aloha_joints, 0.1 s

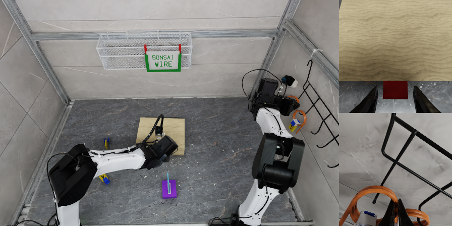R joints -16 105 84 -5 62 -5, 418 -584 284, 15 -97 -21, -84 -24 48, 8. L joints -54 111 72 -23 -31 -41, 334 -10 81, 65 -3 -76, -6 -100 -2, 55. Camera -129 -58 885, 65 0 -76, -1 -100 -1
[-0.938, 1.934, 1.261, -0.397, -0.534, -0.721, 0.58, -0.281, 1.840, 1.459, -0.090, 1.082, -0.089, 0.08]

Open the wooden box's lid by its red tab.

[-0.939, 1.932, 1.258, -0.395, -0.531, -0.722, 0.59, -0.284, 1.871, 1.465, -0.087, 1.060, -0.094, 0.00]
